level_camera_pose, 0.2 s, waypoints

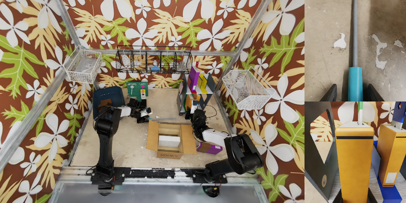R 278 731 537, -1 29 96, 100 1 1, 25. L -28 867 525, 75 66 7, 9 1 -100, 40. Camera 880, 1 77 63, 100 -1 0
R570683384499529596600501501025 L493717381575566507509501400040

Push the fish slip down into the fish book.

R569683386499530595600501501000 L493717381575566507509501400039
